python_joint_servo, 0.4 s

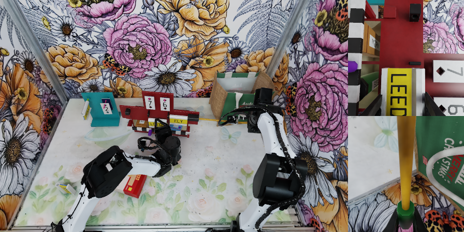R joints -13 99 87 -47 9 -95, 419 -424 180, 47 -26 -84, 85 -10 51, 18. L joints -53 131 77 54 -76 -90, 433 6 158, 92 39 0, -1 2 100, 54. Camera -135 -58 885, 65 -1 -76, -1 -100 1
right.servo_j([-0.229, 1.723, 1.524, -0.825, 0.158, -1.664])
right.gripper.move(0.018)
left.servo_j([-0.921, 2.282, 1.351, 0.945, -1.321, -1.571])
left.gripper.move(0.054)

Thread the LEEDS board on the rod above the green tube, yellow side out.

right.servo_j([-0.223, 1.726, 1.530, -0.832, 0.160, -1.657])
right.gripper.move(0.004)
left.servo_j([-0.918, 2.280, 1.354, 0.914, -1.324, -1.582])
left.gripper.move(0.043)
